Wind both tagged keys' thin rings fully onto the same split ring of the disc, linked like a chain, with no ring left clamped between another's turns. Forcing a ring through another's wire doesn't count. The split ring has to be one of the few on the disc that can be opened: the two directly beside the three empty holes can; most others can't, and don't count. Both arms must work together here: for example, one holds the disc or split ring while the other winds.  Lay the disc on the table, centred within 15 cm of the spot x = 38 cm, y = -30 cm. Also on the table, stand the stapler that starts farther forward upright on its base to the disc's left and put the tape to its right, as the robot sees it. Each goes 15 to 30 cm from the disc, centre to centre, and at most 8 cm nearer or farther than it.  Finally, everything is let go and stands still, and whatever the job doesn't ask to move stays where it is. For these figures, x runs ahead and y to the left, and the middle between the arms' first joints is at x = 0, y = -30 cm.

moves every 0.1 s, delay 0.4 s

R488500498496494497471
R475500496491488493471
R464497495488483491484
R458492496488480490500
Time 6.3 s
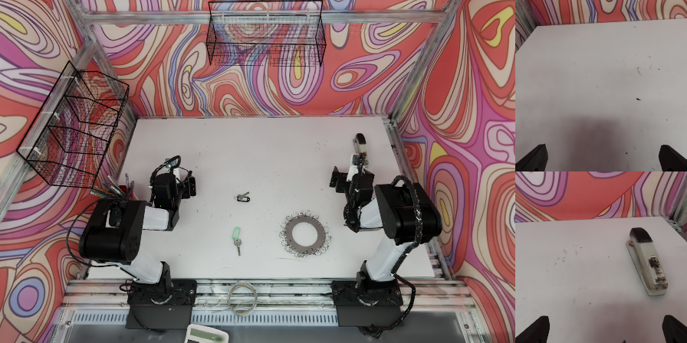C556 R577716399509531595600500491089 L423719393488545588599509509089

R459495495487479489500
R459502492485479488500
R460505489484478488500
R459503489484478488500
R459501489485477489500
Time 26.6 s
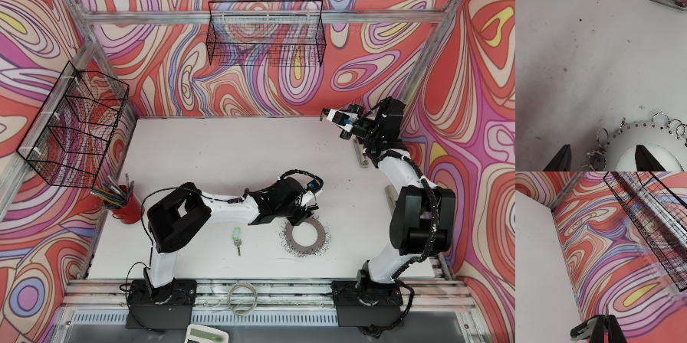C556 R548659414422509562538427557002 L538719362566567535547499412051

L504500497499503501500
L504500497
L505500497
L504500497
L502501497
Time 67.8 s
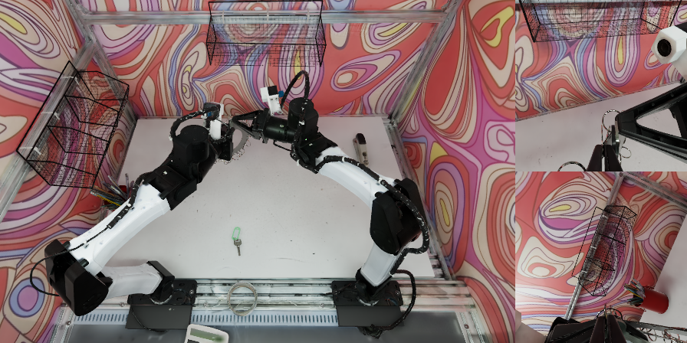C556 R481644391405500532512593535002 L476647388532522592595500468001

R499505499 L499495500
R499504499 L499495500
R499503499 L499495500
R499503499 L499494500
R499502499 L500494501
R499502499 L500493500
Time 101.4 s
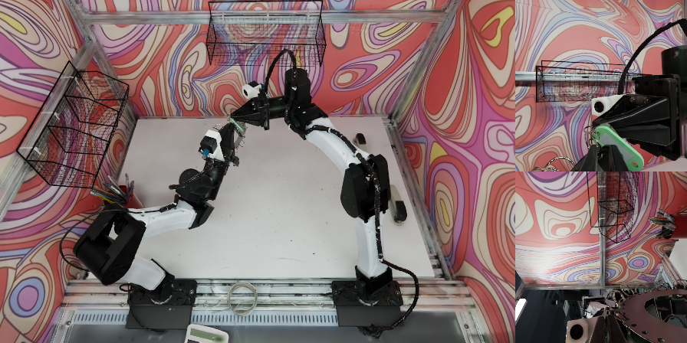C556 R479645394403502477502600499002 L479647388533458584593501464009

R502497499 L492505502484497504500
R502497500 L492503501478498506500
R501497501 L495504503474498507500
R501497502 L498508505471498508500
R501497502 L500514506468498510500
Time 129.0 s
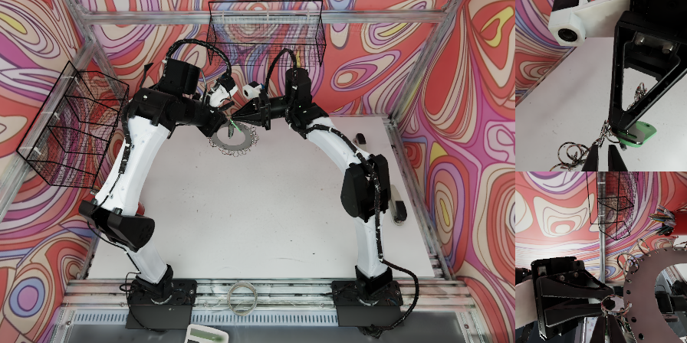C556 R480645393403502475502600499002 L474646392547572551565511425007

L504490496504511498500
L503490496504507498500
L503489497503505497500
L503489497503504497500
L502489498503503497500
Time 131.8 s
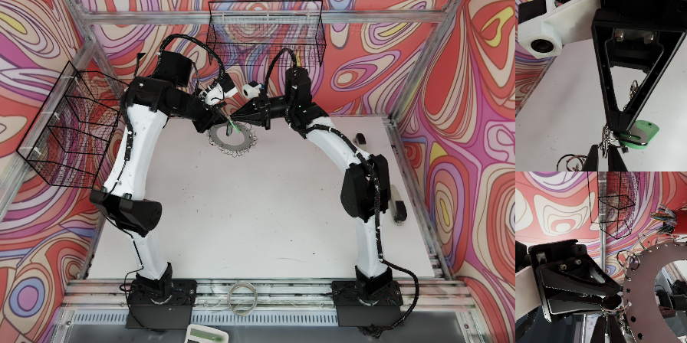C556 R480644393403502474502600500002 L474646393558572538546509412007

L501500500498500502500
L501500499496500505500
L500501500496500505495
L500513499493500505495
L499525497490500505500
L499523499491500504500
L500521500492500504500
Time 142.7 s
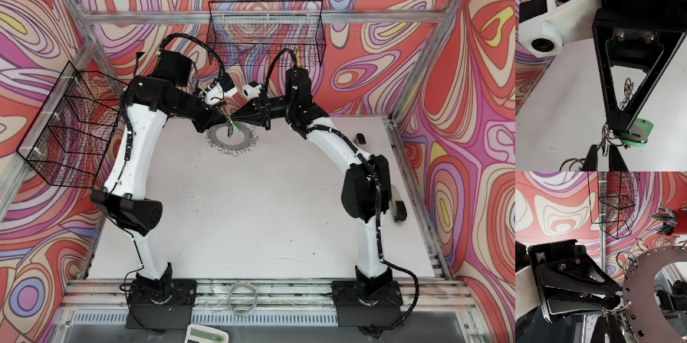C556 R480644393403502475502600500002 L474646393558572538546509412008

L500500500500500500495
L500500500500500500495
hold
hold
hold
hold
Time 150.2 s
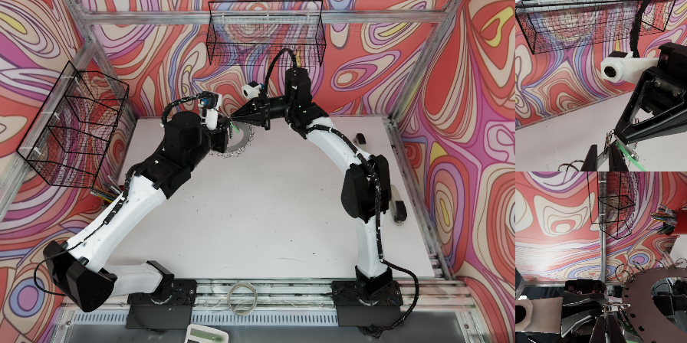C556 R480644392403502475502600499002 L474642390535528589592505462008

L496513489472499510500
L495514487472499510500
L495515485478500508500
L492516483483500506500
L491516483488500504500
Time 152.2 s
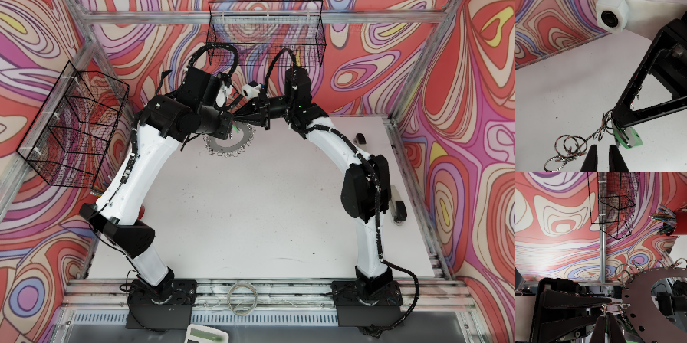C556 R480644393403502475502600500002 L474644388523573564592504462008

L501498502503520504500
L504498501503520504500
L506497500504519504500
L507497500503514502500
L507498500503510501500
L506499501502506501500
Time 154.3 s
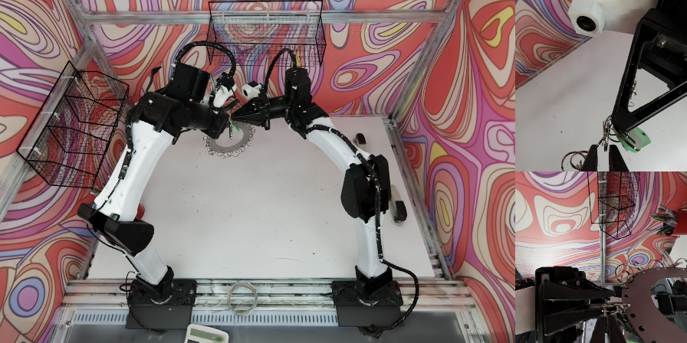C556 R480644393403502475502600500002 L474645390535573559580510441008

hold
hold
L501500499
L502500499
L501499499500501500495
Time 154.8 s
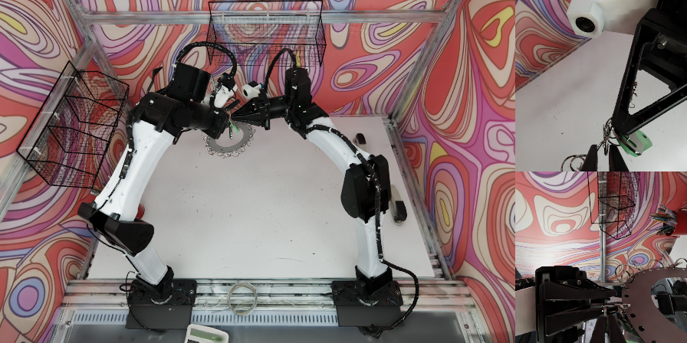C556 R480644393403502475502600500002 L474646391535573559579511440008

L501499499500501499495
hold
hold
hold
hold
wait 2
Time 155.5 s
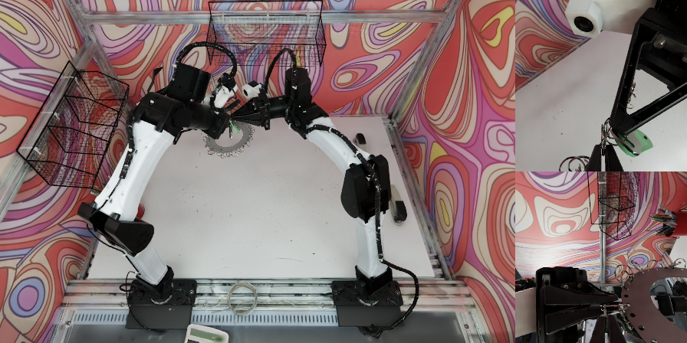C556 R480644393403502475502600500002 L474646391535573559579510440002

hold
L501499498
L501499498
L501499498
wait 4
L500500499504499497500
L499500499509498493500
L499500499513497490500
L500499500514496489500
L501499502514494488500
R500499502 L501498503514493488500
R500499502 L501498504514492488500
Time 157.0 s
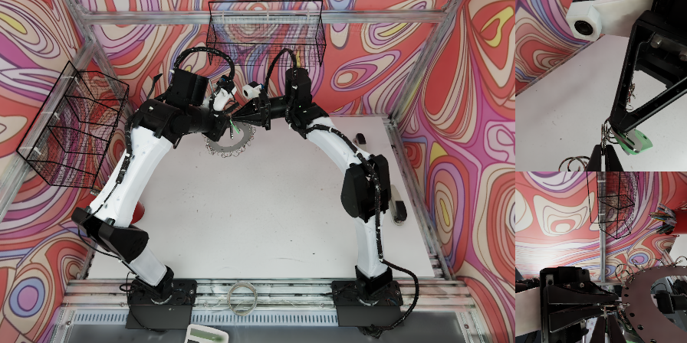C556 R480644392403502474502600499002 L475646390538568563579511440002

R500499501 L501498504515492489500
L501498504515491489500
L501498503515490489500
L501498503515490489500
L501498503516490489500
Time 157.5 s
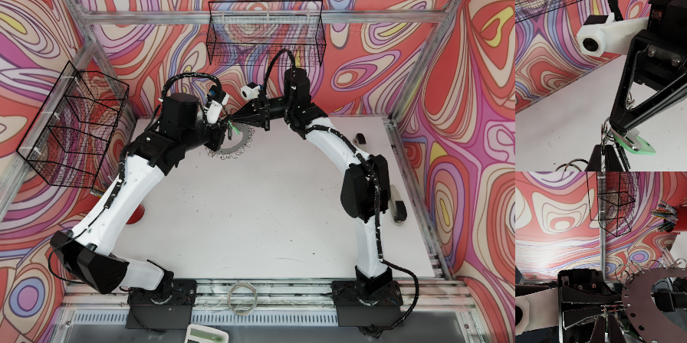C556 R480644392404502473502600499002 L474647390544548576583509446002

L501498503516490489500
L501498503517490489500
L501498503517490489500
R501498499 L502497502517490490500
R501497499 L502496502518491490500
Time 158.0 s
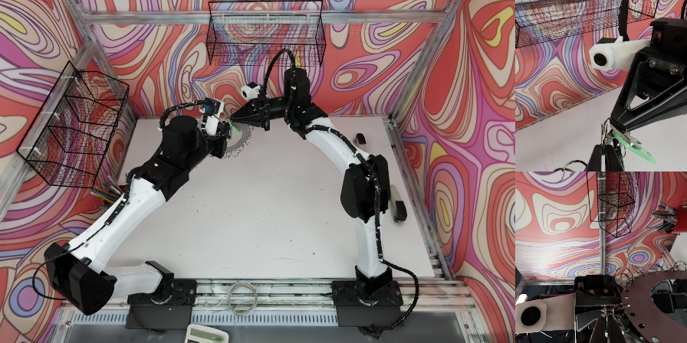C556 R480645392404502474502600499002 L475648390542525587589508455002

R501496498 L501495502518491490500
R501497498 L502496502519492491500
R501497498 L502496503519493492500
R501497498 L501496502520493492500
R500498498 L501496502520494493500
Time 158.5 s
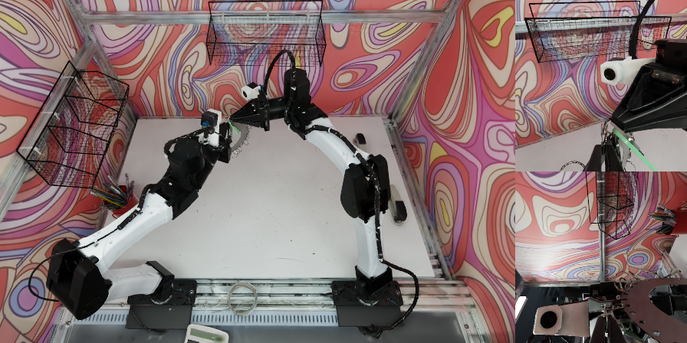C556 R479645392403502475502600499002 L475649390534501594594506466002

R500498497 L500496501520495493500
R501498498 L500496500520497493500
R501498497 L499496499514498495500
R500498497 L499495498509499496500
R500498497 L499496498504499498500
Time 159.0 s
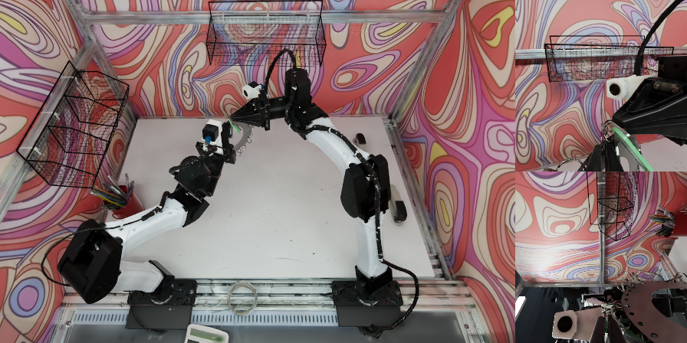C556 R480645393403502476502600500002 L476649391527476593596505473002

R500498497 L499496499503499498500
R501498498 L499497499502499498500
R500499498 L499497500502499498500
L499498500
hold
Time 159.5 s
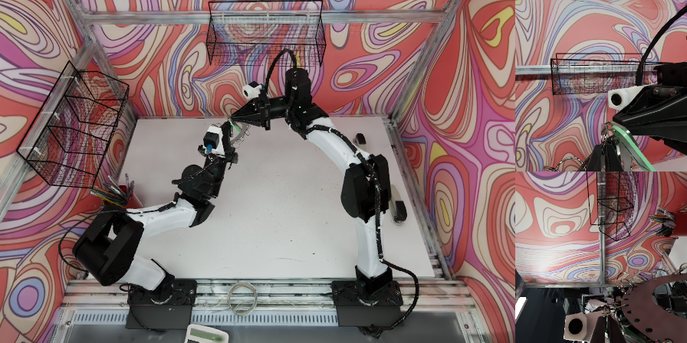C556 R480645393403502476502600499002 L476649391524464590597505476002

hold
hold
hold
hold
hold
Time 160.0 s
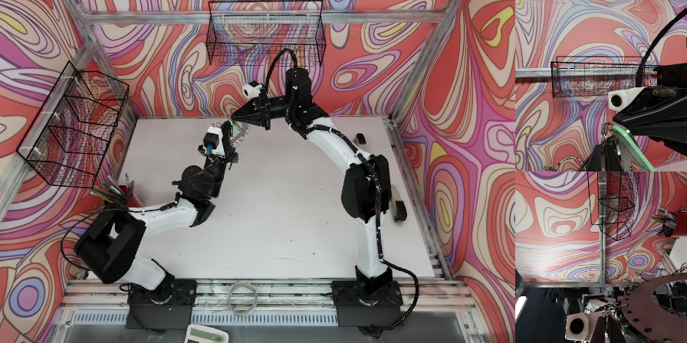C556 R480644393403502476502600500002 L476648391524462589597504476002

hold
L499501501
L499502501
L499502501500500499507
L499502501500500499507
L499503501499500500506
L500504501
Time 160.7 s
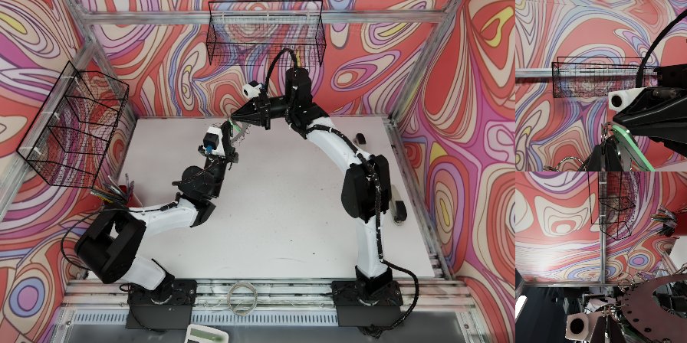C556 R480644393403502475502600500002 L476648391524461589597504476002

L501506502
L501506502
L500507499
L499508496
L499506496490500503500
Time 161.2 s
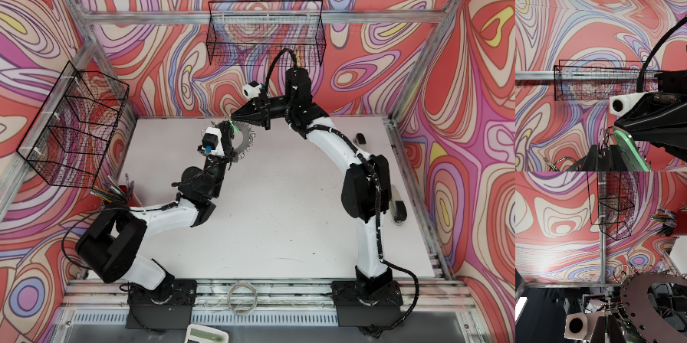C556 R480644393403502476502600499002 L476647391523459589597503476008

L499500495484500503500
L498493495479500504500
L498492498476500504500
L499499502473500506500
L501509502470500508500
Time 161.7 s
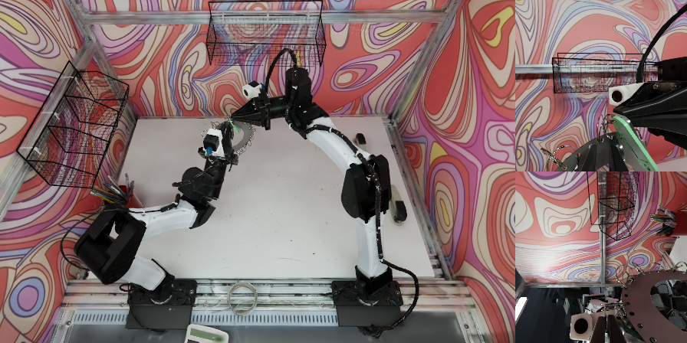C556 R480644393403502476502600499002 L476650390524465591597504476008

L501514501468501509500
L500514499468501509500
L498511497469501509500
L497510495470501509500
L498512496469501509500
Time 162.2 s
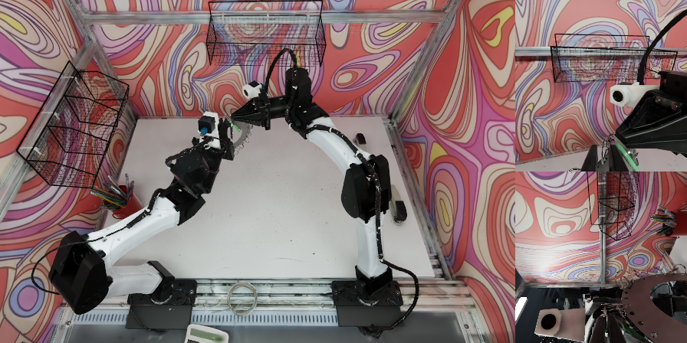C556 R480644393403502476502600499002 L475643389525489596597500475008

L499517497468501509500
L497519497468501509500
L495517494468501509500
L494515493469501509500
L493512491469501508500
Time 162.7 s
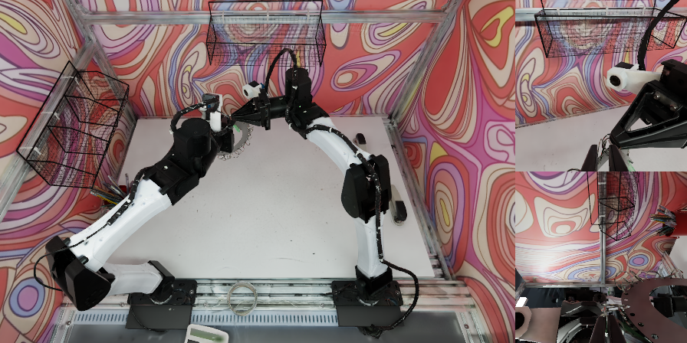C556 R480644393403502476502600499002 L476640389526522594596500473008

L492513491469502508500
L492514489469502509500
L492516487476501507500
L492517484483501506500
L490517483488500505500
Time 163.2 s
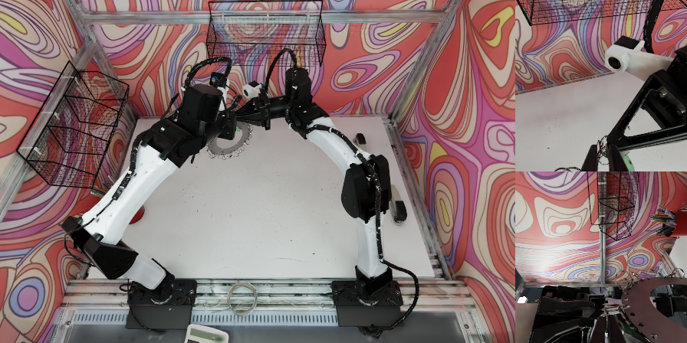C556 R480644393403502476502600499002 L477640392524553581596499472008

L492508489493500503500
L493506492495500502500
L494506494495500502500
L495503497
L498499500
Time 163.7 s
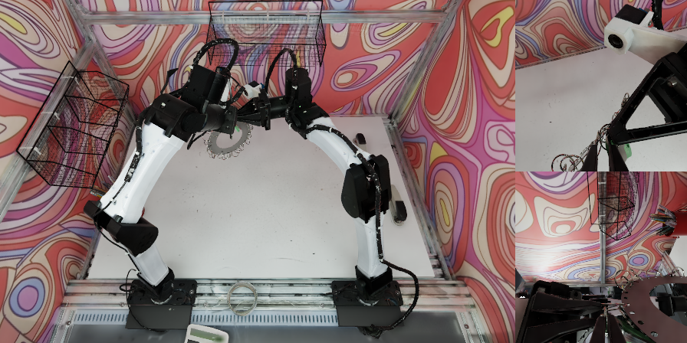C556 R480644393403502475502600499002 L477642390522569569596499471008

L500497502
L501497502
L501498502
L500499502
L500499502
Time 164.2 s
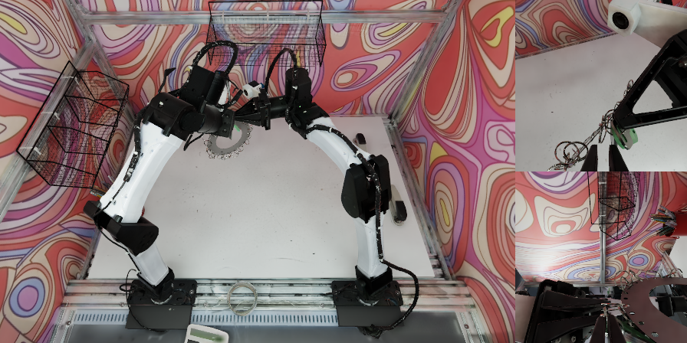C556 R480644393403502475502600500002 L475644388520573565596499471008

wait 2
L501499501
hold
L500500501502506501500
L500500501502512503500
L499501501502516504500
L499497498502518505500
L500497497502514503500
L500497496502510502500
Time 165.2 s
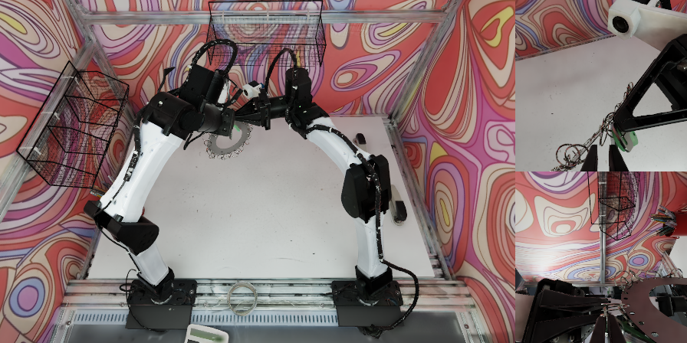C556 R480644393403502475502600500002 L475644389521573565595500470008

L501498497502506501500
L500498498502504501500
L501499498502503501500
L501499499502502500500
hold
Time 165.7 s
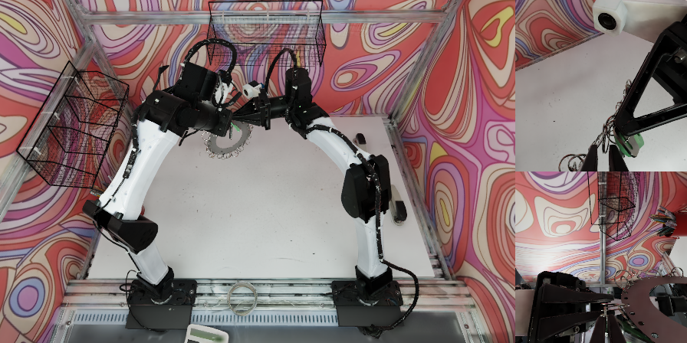C556 R480644393403502476502600500002 L475645390528574561590503456008

L501498500
L501496499503502499500
L501496499503502499500
L501495499503502499500
L500493498503501499500
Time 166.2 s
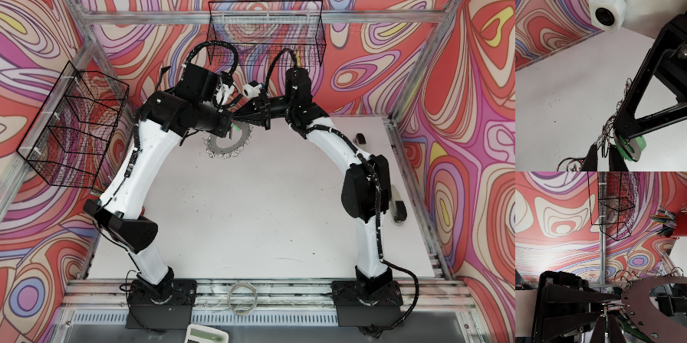C556 R480644393403502476502600500002 L475646391527575561589504455008

L500493498503501499500
L500493498503501499500
L500493498503501499500
L500493498
L500494498
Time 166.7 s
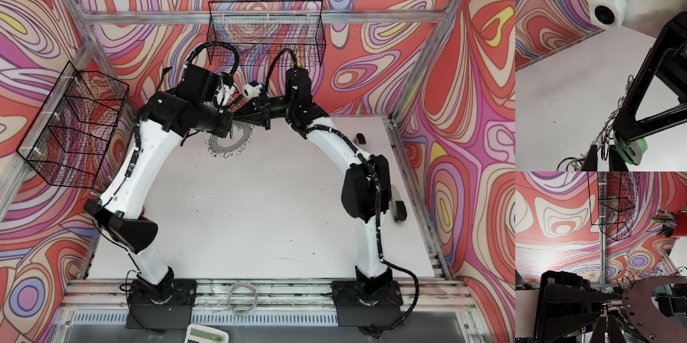C556 R480644393403502476502600500002 L475647391527575561589504455008

L501497499
hold
hold
L501502500
L500502500
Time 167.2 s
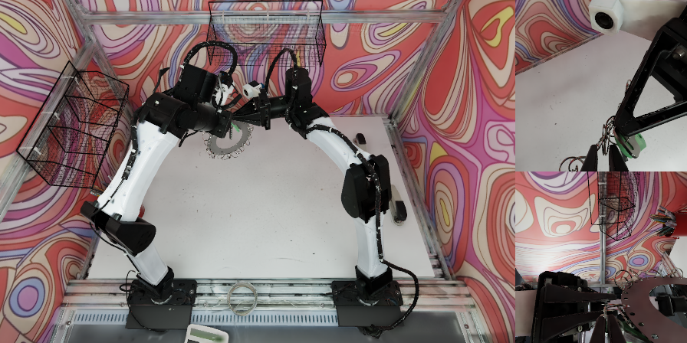C556 R480644393403502476502600500002 L475645390528573562589504454008

L500502500
L500502500
L500502500
L500502500
L500502500
L500502500
L500502500499500500495
L500502500499500500495
L500502500
L499502500
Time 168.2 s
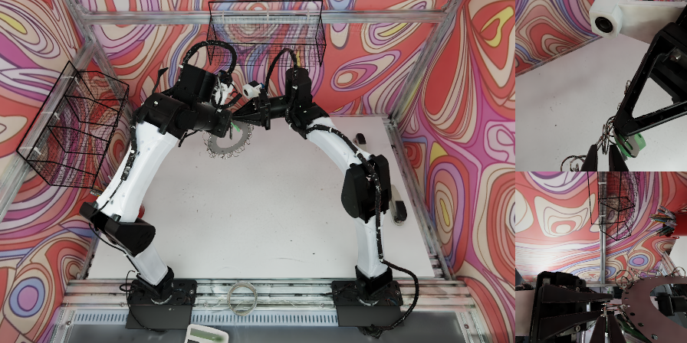C556 R480644393403502476502600500002 L475645390529572563589504454008

L499502501
L499502501
L499502500499500501505
hold
hold
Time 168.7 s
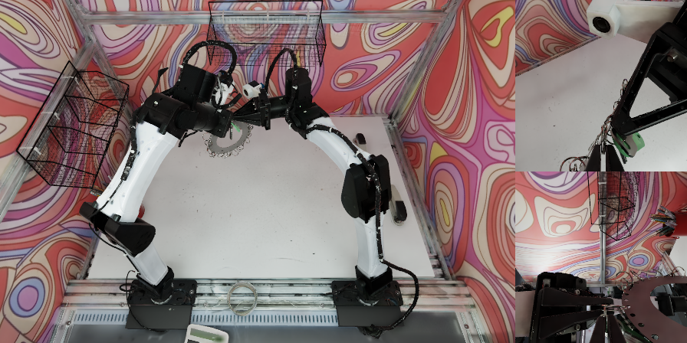C556 R480644393403502476502600500002 L475645390530572562589504454003

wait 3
L500502500506500498500
L500503500512499494500
L500503499518498491500
R501496500 L500499499521497489500
R502495501503500501499 L501497501522497489500
R503495502503501501499 L502497503522496489500
R502495501503501501499 L503497503522496489500
R502494501 L503497503522495488500
R501495501 L503497503523495488500
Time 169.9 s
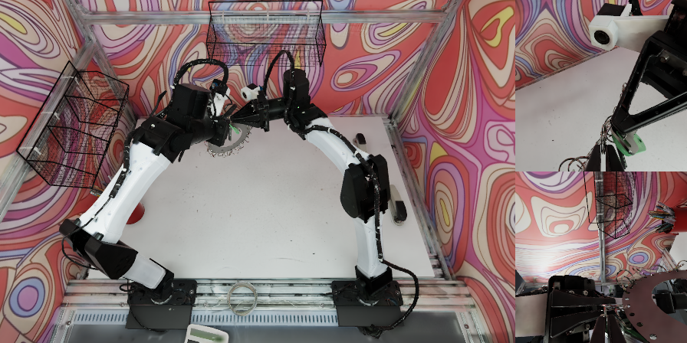C556 R479646392403502474503600497002 L474647389534558574589504455003

R501495500 L503497503523495488500
R500495499 L502497502523495488500
R500495499 L501497502523495489500
R500495499 L501497501524495489500
R501495500 L501497500524495490500
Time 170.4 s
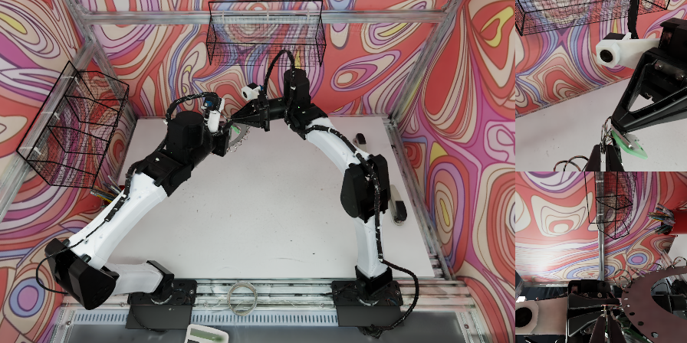C556 R480646393403502475503600499002 L474648389536531588592505461003

R500496499 L500498499524495490500
R500497499 L500500499523495491500
L500502499523496492500
L500503498523496492500
R499500497 L500503497523497493500
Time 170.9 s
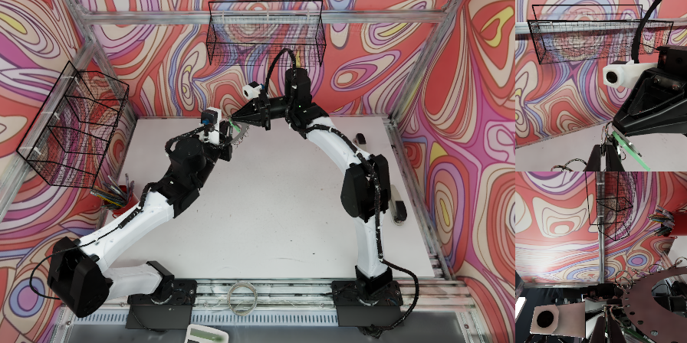C556 R480645393403502476503600500002 L475647391533500594594504467004

R499500496 L499503496523498493500
R499500496 L499503495516499495500
R499500495 L499503494509500497500
R499500495 L499503494504501499500
R499500495 L500503495
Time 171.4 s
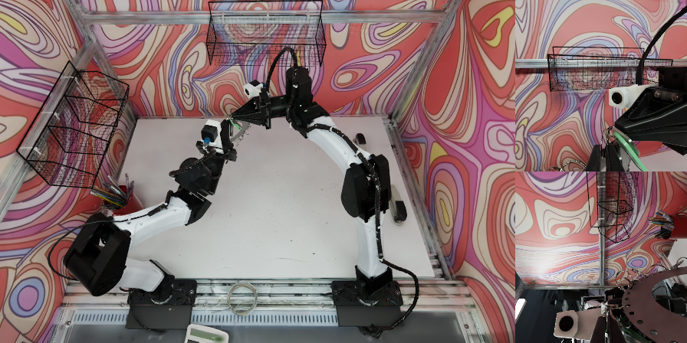C556 R481644394403502477502600500002 L476647392526468591596503474004

R500500496 L500504496
R500501497 L501504496
R500501497 L501504497
L502504498
L502504499
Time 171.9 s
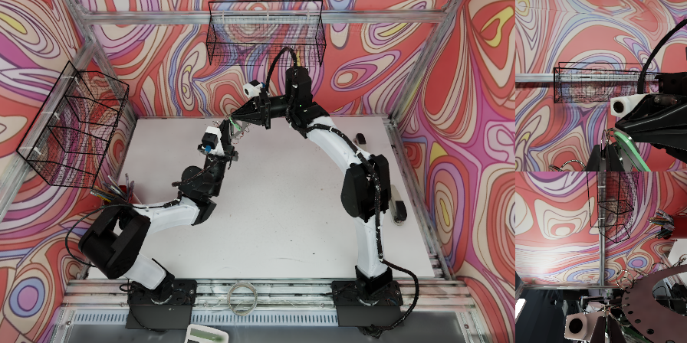C556 R480644394403502477502600500002 L475647392523457587597503476004

L502504500
L502504501
L502504501
L502504501
L502504501
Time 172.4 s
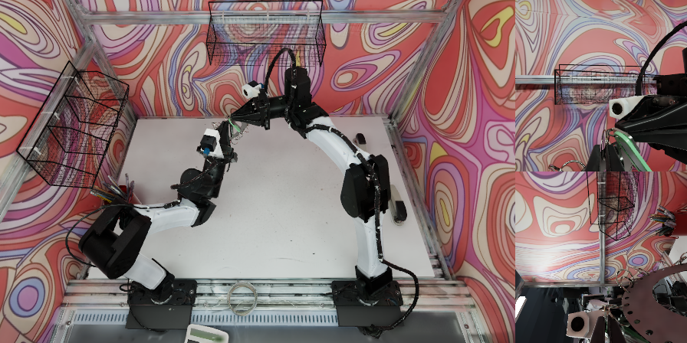C556 R480644393403502475502600500002 L475647391523456587597502475004

L502504501
L502503501
L502503501
L502503501
L501502501
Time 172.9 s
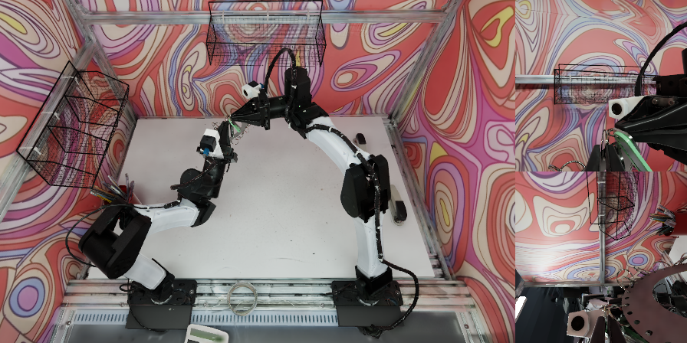C556 R480644393403502475502600500002 L475647390523456587597502475004

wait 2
R500498500
R500498500
R500498500
R500498500 L501502500497500502500
R500498500 L501504500495500502500
R500498500 L501505501493500502500
R500498501 L501507501492500502500
R500498501 L501508502492499502500
